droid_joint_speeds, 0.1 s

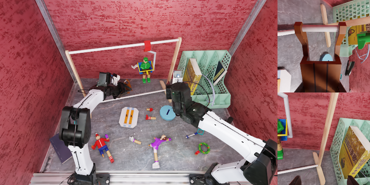R joints 41 81 71 -10 45 4, 390 -126 345, 97 -11 -23, -7 -98 17, 57. L joints -7 108 81 -17 43 -39, 471 125 185, 42 -75 -51, -3 -57 82, 37. Camera -119 73 890, 63 -1 -77, 0 -100 2

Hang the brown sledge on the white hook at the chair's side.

[0.00, 0.00, 0.00, 0.00, 0.00, 0.00, 0.37, 0.14, 0.18, 0.14, 0.29, 0.24, 0.29, 1.00]
